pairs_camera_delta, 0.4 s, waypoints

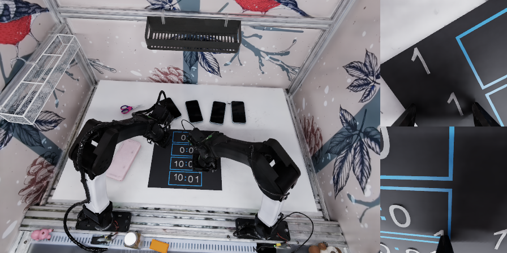R 48 192 900, -14 57 81, 99 12 8, 0. L -135 69 978, 11 34 93, 86 43 -26, 63. Camera 872, 2 -55 -83

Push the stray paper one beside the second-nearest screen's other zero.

R: position x=-15 y=-29 z=+25 rotation rx=+5.1 ry=-1.8 rz=+1.2 | L: position x=-9 y=+26 z=+11 rotation rx=-3.9 ry=-2.0 rz=+1.2 grip=+1
